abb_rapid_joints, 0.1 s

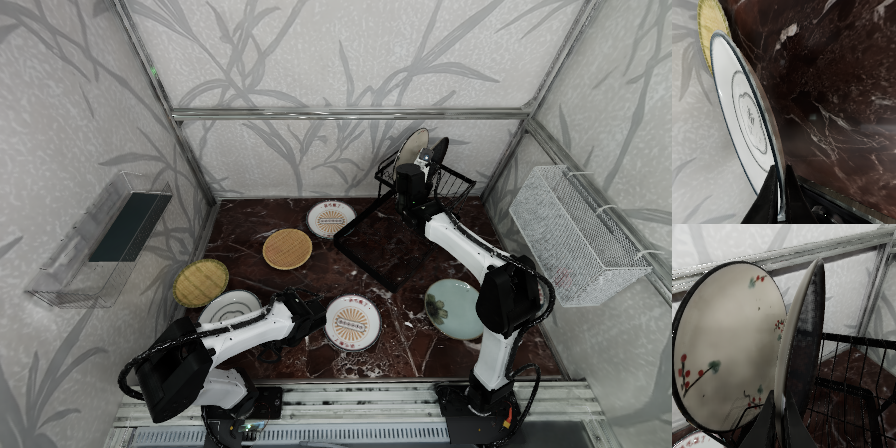R joints 25 111 96 -3 44 21, 550 -180 307, 92 -34 -21, -37 -92 -14, 7. L joints -50 78 42 -78 -38 -38, 152 283 92, 26 64 -72, -24 -68 -69, 5. Camera -120 65 883, 64 0 -77, -1 -100 0
T_ROB_R: MoveAbsJ [24.6,110.5,96.0,-2.8,43.6,20.6], vmax, fine, tool0;
T_ROB_R: g_MoveTo 6.8;
T_ROB_L: MoveAbsJ [-49.9,78.2,42.2,-78.1,-37.6,-38.4], vmax, fine, tool0;
T_ROB_L: g_MoveTo 5.0;

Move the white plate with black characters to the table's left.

T_ROB_R: MoveAbsJ [24.5,109.7,94.8,-2.6,42.4,20.4], vmax, fine, tool0;
T_ROB_R: g_MoveTo 0.5;
T_ROB_L: MoveAbsJ [-50.1,78.1,42.7,-81.1,-38.0,-38.9], vmax, fine, tool0;
T_ROB_L: g_MoveTo 0.0;
